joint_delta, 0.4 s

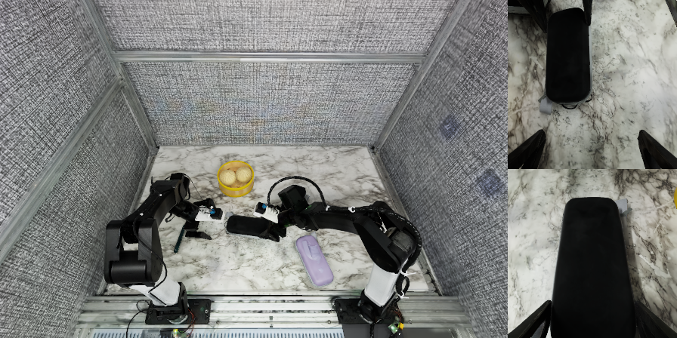R joints 38 106 56 -4 -32 -30, 277 25 44, 7 71 -70, 98 -17 -8, 79. L joints 2 93 61 -63 36 106, 259 214 97, -3 -60 -80, -98 19 -10, 91. Camera -121 68 877, 64 -1 -77, 0 -100 0

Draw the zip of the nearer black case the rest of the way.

R473595676469438446482 L576436422519554442501
